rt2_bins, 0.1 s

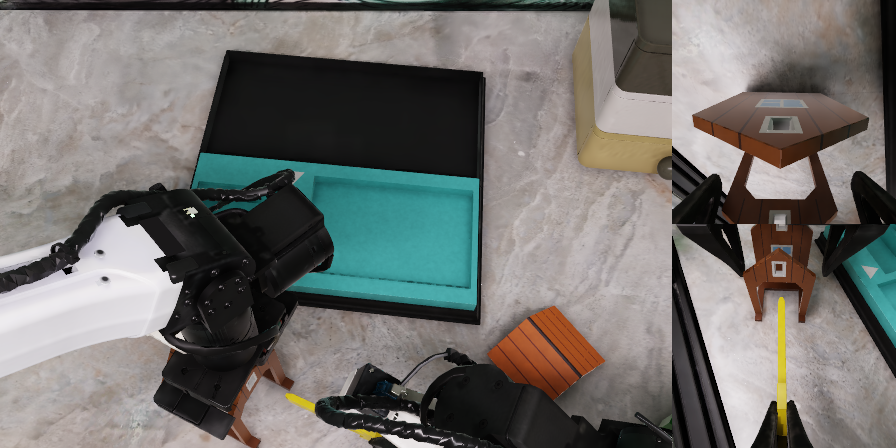R 122 -47 99, 30 63 -71, 91 -42 1, 6. L 188 88 79, 0 -1 -100, 90 -43 0, 92. Camera -24 -11 731, 50 1 -87, 1 -100 -1

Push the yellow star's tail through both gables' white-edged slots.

0 128 128 128 128 128 128 255 128 127 128 118 133 128 0
